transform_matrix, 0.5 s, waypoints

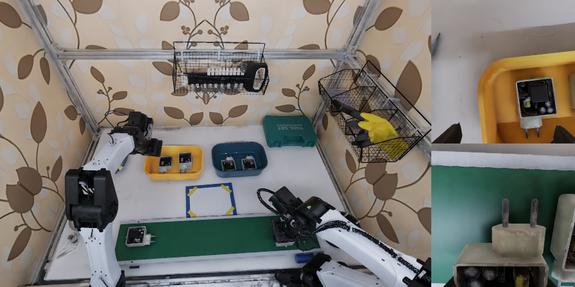R 137 -239 82, 12 -1 -99, -1 -100 1, 59. L 511 237 127, 46 -8 -88, -18 -98 -1, 79. Camera -107 30 867, 65 -7 -76, -9 -100 2
right matrix: 0.993 -0.005 0.122 0.137 -0.004 -1.000 -0.009 -0.239 0.122 0.008 -0.993 0.082; gripper: 0.059
left matrix: 0.868 -0.181 0.463 0.511 -0.163 -0.984 -0.078 0.237 0.470 -0.008 -0.883 0.127; gripper: 0.079

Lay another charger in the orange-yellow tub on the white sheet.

right matrix: 0.986 -0.008 0.166 0.144 -0.008 -1.000 -0.001 -0.239 0.166 -0.001 -0.986 0.092; gripper: 0.019
left matrix: 0.864 0.016 0.504 0.484 0.022 -1.000 -0.005 0.105 0.504 0.015 -0.864 0.146
